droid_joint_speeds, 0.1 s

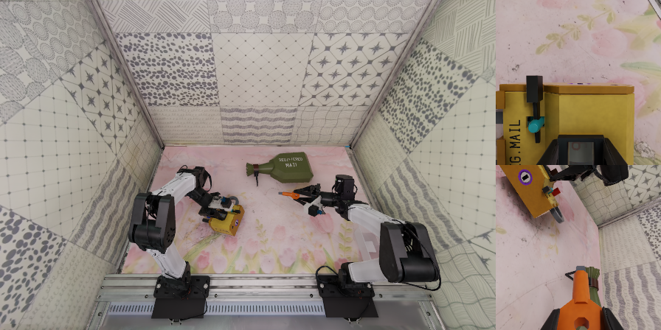R joints 1 82 36 7 -68 -98, 301 -144 160, 29 93 -24, 52 6 85, 33. L joints -8 99 66 -67 38 105, 247 166 95, -22 -60 -77, -94 35 0, 34. Camera -128 62 882, 63 0 -77, 0 -100 0

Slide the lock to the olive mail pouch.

[0.30, -0.10, -0.12, 0.08, 0.20, -0.11, 1.00, 0.01, 0.01, 0.01, 0.01, 0.00, 0.00, 1.00]
